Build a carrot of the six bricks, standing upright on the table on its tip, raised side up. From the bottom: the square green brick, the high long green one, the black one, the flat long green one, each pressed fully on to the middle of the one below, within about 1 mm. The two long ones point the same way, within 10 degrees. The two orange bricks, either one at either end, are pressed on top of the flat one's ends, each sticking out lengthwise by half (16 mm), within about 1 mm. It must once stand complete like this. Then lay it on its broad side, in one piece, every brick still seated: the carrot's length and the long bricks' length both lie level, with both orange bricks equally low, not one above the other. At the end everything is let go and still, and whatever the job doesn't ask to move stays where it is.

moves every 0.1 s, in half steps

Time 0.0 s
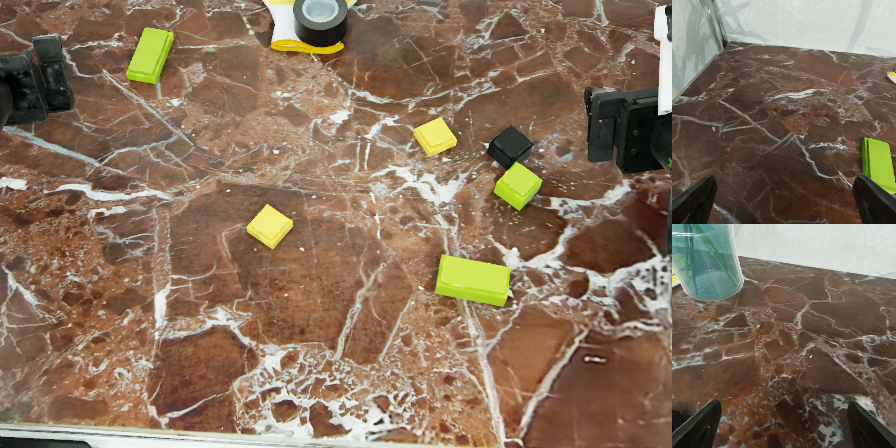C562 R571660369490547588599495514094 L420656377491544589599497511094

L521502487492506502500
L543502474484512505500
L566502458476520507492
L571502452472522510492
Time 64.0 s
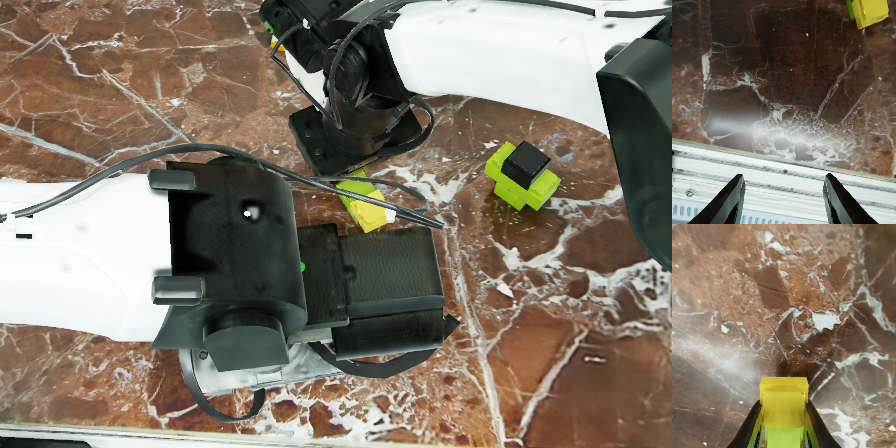C562 R500672355489597521588500548031 L488649300498597525599498516053

R506502492
R506502492
R506502492
R506502492
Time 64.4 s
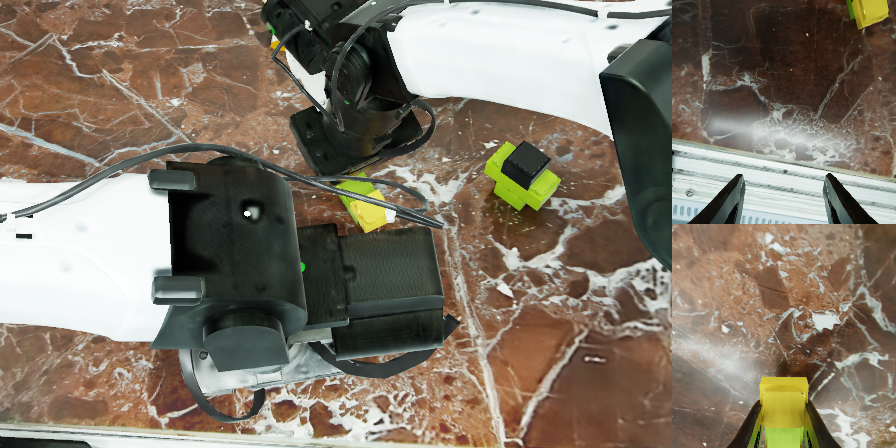C562 R500672355488597522588500548031 L488649300498597525599498516053

R506502492
R506502494
R506500494
R504500496
R504500496
R504500496
R504500496
hold
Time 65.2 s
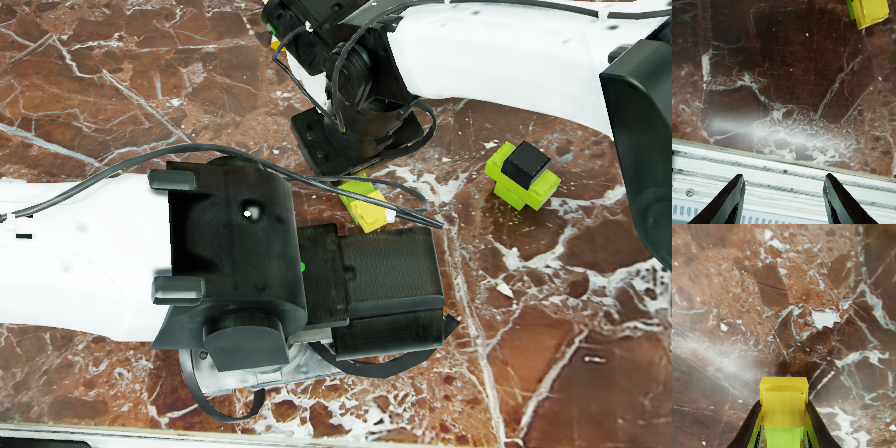C562 R501672354489597521588500548031 L488649300498597525599498516053

hold
R500500498
R500502498
R502506498
R504510496
R506514494
R508520492
R507524490
R507524490
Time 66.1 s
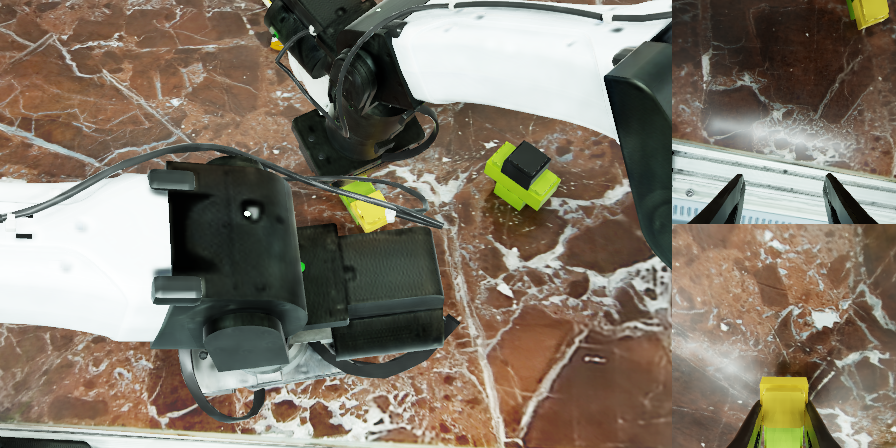C562 R501673354488597522588500548031 L488649300498597525599498516053

R507524490
R504516496
R504516496
R504516496
R504516496
R504516496
R504516496
R504516496
R504516496
R504516496
R504516496
R504516496
R500504500
R496492504500500500490
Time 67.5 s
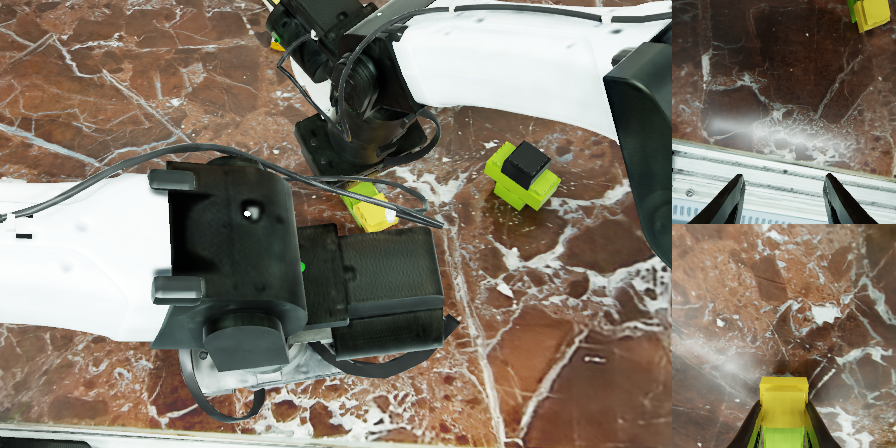C562 R501673353488597522588500548031 L488649300498597525599498516053

R496490504
R494490506
R492490508502500502524
R491490511502500502524
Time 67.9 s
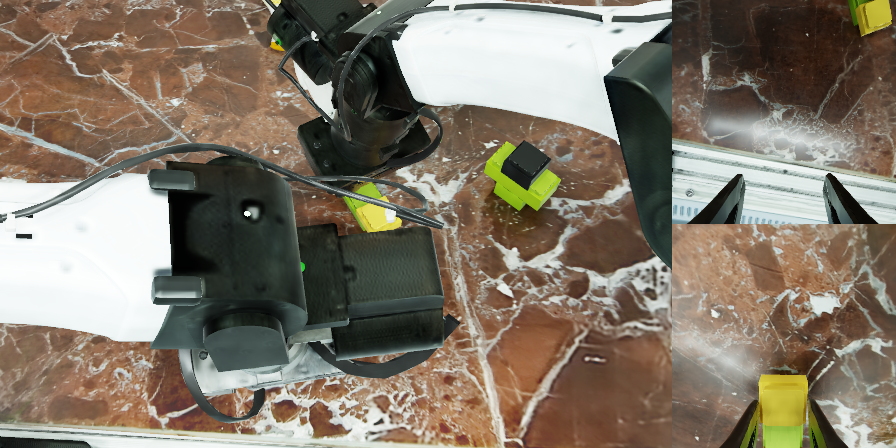C562 R503674352491598519588499548045 L488649300498597525599498516053

R489490513504500504517
R481486521508500508500
R477486525511500509500
R477486525511500509500
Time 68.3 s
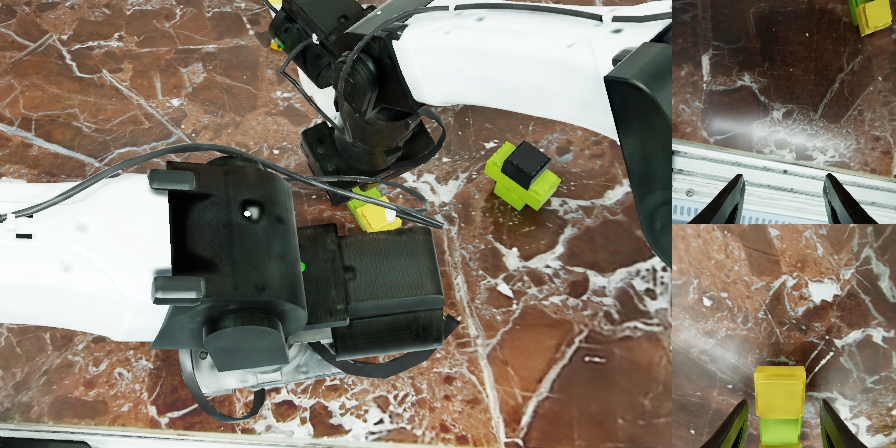C562 R504674351492598518588499548054 L488649300498597525599498516053

R485490511508500508500
R494496498506500506500
R503500488
R511502481500500502495
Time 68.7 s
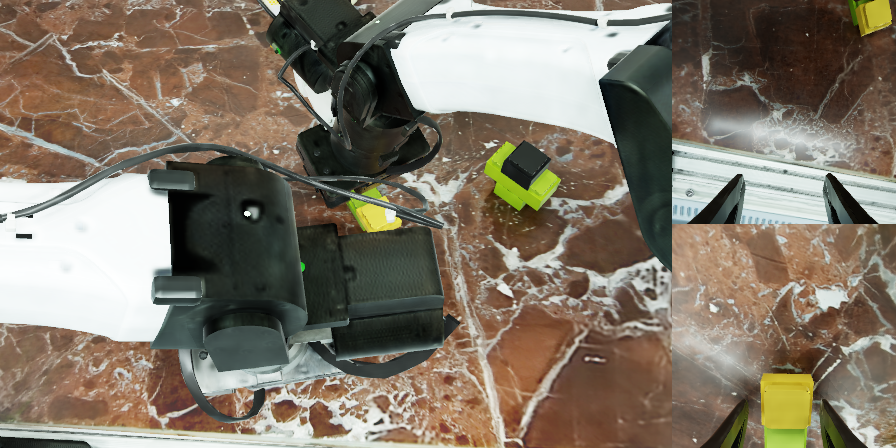C562 R503676351491598519588499548053 L488649300498597525599498516053

R511494481502500502495
R507486486
R509486483
R509492485
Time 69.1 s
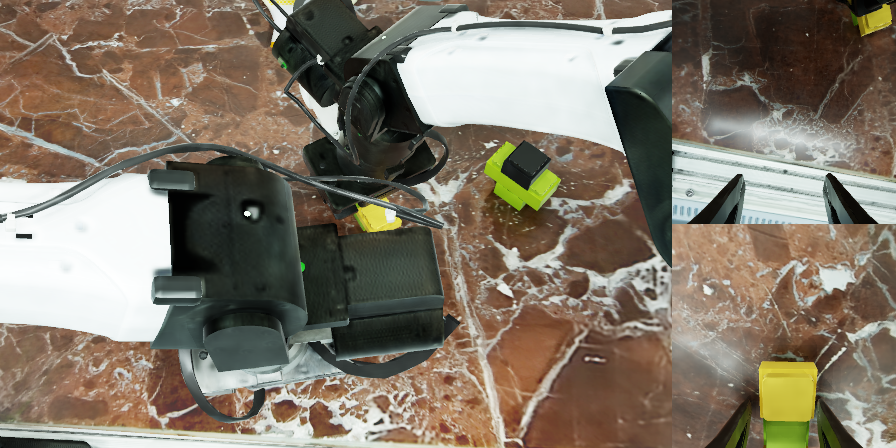C562 R504676349490598519588499548049 L488649300498597525599498516053

R509498487
R507496490
R509496489
R509496489
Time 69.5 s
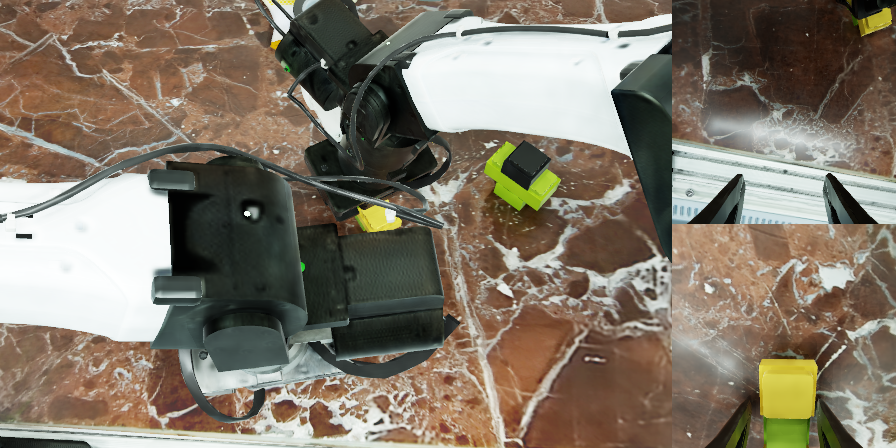C562 R504676348489597521588500548049 L488649300498597525599498516053

R507496490
R507496490
R507496490
R508496492
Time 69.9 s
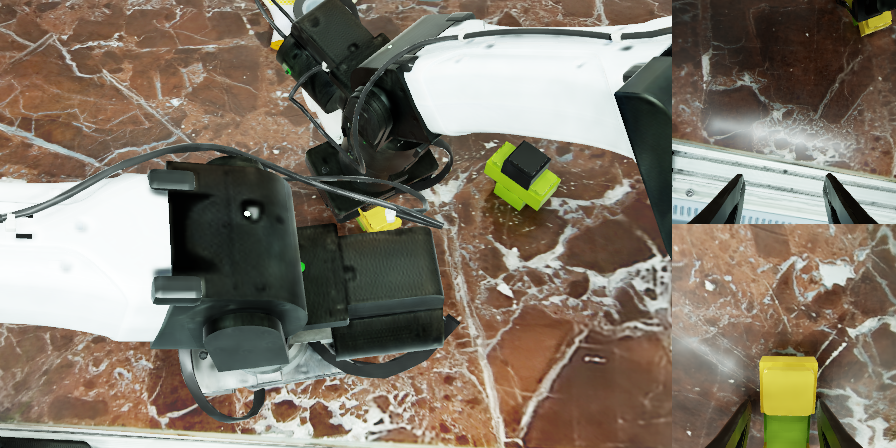C562 R504676348489597521588500548049 L488649300498597525599498516053

R508496494
R506496498
R504496498
R502496500
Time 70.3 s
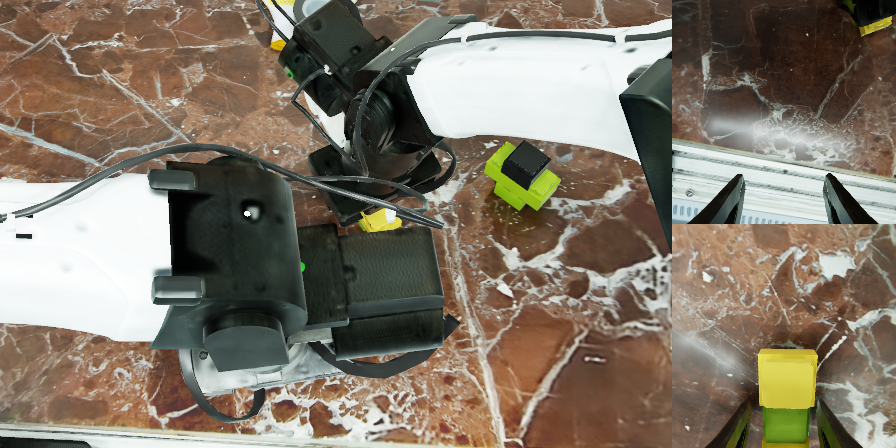C562 R505676347489597520588500548049 L488649300498597525599498516053

hold
hold
R500498502
R498496504
